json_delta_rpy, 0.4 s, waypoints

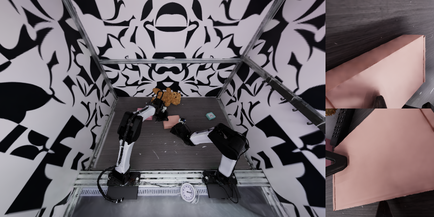R 353 -31 26, 69 34 -64, -14 -80 -58, 0. L 422 15 55, 6 -59 -81, -14 -80 58, 0. Camera -48 65 802, 62 -1 -78, -1 -100 0

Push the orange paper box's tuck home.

{"right": {"position": {"x": -18.4, "y": -4.9, "z": 1.9}, "rotation": {"roll": 0.3, "pitch": -0.6, "yaw": 0.3}}, "left": {"position": {"x": 1.4, "y": 0.1, "z": 17.6}, "rotation": {"roll": 0.9, "pitch": 1.8, "yaw": -0.4}}}
